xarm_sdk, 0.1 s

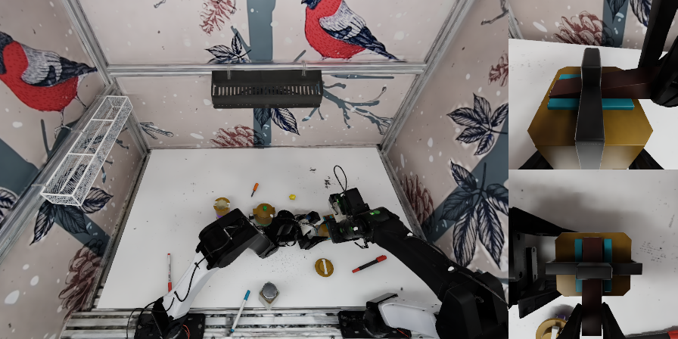R 255 -225 94, 33 8 -94, 20 -98 -1, 16. L 294 -193 32, 20 -95 -24, -98 -21 1, 62. Camera -119 49 883, 64 0 -77, -1 -100 -1
right.set_servo_cartesian([254.5, -224.7, 93.6, -179.4, -19.6, 11.3])
right.set_gripper_position(151)
left.set_servo_cartesian([294.5, -192.8, 32.0, 178.3, -76.2, -76.4])
left.set_gripper_position(580)

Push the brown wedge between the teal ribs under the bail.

right.set_servo_cartesian([269.9, -222.1, 92.6, -179.7, -19.3, 12.0])
right.set_gripper_position(2)
left.set_servo_cartesian([290.2, -192.8, 30.1, 178.2, -75.7, -76.1])
left.set_gripper_position(519)
